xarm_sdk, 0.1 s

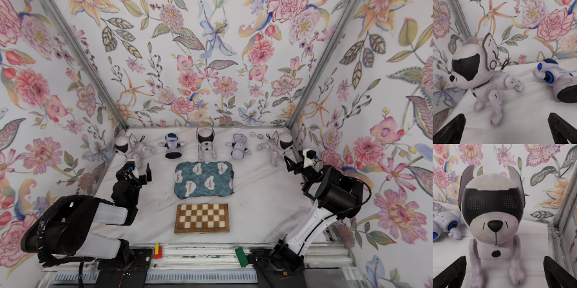R 441 -463 110, 92 39 -3, 39 -92 2, 90. L 359 328 134, 98 20 -9, 18 -96 -20, 96. Camera -52 -59 796, 64 0 -77, 0 -100 0
right.set_servo_cartesian([440.6, -463.0, 109.7, 152.1, -88.0, 50.6])
right.set_gripper_position(795)
left.set_servo_cartesian([359.2, 328.4, 134.3, -114.4, -77.5, -54.6])
left.set_gripper_position(846)

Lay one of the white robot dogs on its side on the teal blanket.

right.set_servo_cartesian([466.4, -439.6, 103.8, 195.0, -86.9, 13.4])
right.set_gripper_position(792)
